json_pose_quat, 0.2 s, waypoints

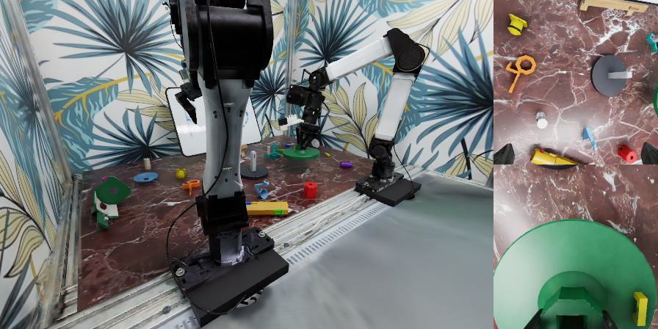R 252 -181 108, 7 18 -98, 84 -54 -4, 40. L 278 189 261, 39 -32 -86, -4 -94 34, 93. Camera -301 462 349, 77 -53 -36, -57 -82 0
{"right": {"position": [0.252, -0.181, 0.108], "rotation": [0.063, -0.875, -0.474, -0.076], "gripper": 0.040}, "left": {"position": [0.278, 0.189, 0.261], "rotation": [0.172, 0.964, 0.016, 0.202], "gripper": 0.093}}

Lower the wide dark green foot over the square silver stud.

{"right": {"position": [0.273, -0.148, 0.150], "rotation": [0.019, -0.958, -0.279, -0.056], "gripper": 0.000}, "left": {"position": [0.332, 0.151, 0.225], "rotation": [0.282, 0.928, -0.125, 0.211]}}
